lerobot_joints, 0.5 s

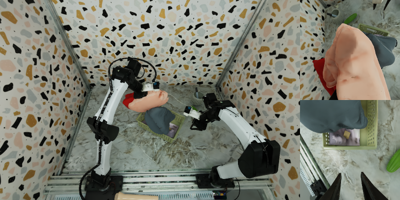R joints 7 83 70 -67 -22 -49, 269 -207 154, 11 39 -92, 86 -50 -11, 44. L joints -24 122 147 -89 23 67, 395 62 291, 21 -53 -82, -96 3 -27, 12. Camera -125 62 875, 64 -2 -77, -2 -100 0
{"right_j1.pos": 7.0, "right_j2.pos": 83.3, "right_j3.pos": 69.8, "right_j4.pos": -66.8, "right_j5.pos": -21.9, "right_j6.pos": -49.1, "right_grip.pos": 46, "left_j1.pos": -23.5, "left_j2.pos": 122.5, "left_j3.pos": 147.5, "left_j4.pos": -88.9, "left_j5.pos": 23.0, "left_j6.pos": 67.5, "left_grip.pos": 13}

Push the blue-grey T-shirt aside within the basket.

{"right_j1.pos": 22.8, "right_j2.pos": 96.6, "right_j3.pos": 80.1, "right_j4.pos": -65.0, "right_j5.pos": -14.3, "right_j6.pos": -20.5, "right_grip.pos": 47, "left_j1.pos": -19.1, "left_j2.pos": 123.4, "left_j3.pos": 152.2, "left_j4.pos": -92.2, "left_j5.pos": 24.5, "left_j6.pos": 71.4, "left_grip.pos": 0}
